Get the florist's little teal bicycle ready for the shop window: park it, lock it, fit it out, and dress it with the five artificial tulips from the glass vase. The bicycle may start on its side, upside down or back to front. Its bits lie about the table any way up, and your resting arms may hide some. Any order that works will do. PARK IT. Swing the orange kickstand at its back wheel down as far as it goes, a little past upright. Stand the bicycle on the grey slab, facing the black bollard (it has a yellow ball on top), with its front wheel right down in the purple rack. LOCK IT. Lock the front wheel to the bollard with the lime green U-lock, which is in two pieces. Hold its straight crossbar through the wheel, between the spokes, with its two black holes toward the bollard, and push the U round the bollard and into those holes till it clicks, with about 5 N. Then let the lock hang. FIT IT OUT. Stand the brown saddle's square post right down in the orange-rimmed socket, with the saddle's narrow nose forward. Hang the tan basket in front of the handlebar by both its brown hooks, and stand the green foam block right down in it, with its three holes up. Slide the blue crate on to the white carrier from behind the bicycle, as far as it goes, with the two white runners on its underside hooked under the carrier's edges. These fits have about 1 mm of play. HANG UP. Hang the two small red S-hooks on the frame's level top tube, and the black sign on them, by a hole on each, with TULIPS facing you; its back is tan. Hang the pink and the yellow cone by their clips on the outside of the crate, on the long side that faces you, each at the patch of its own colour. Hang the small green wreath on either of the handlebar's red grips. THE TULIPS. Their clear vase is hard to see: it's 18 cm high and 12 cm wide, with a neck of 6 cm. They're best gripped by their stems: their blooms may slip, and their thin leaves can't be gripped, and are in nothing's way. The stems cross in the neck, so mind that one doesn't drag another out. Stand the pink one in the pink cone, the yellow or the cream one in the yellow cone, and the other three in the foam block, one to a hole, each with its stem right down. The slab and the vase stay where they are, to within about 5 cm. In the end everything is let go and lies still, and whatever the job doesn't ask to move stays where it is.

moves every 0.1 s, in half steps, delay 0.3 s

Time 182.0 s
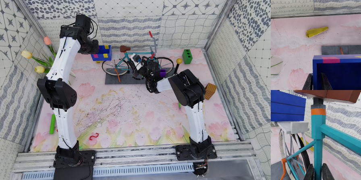C559 R491675408428501569568482571011 L443657407500586551600500500011

L502502498
L506502498
L512504499
L516504497
L518504497
L516504499
L514506499
L512506499
L512504499
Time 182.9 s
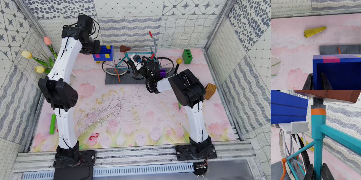C559 R491675408428501569568482571011 L446657407501586551600500499011

L514504499
L514506499
L512506497
L512506495
L512506495
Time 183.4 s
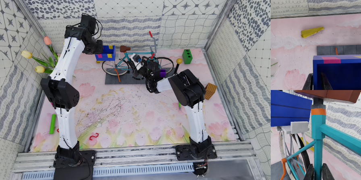C559 R491675408428501569568482571011 L449658408501586551600499499011

L512506495
L512506497
L512508497
L510508495
L506508494
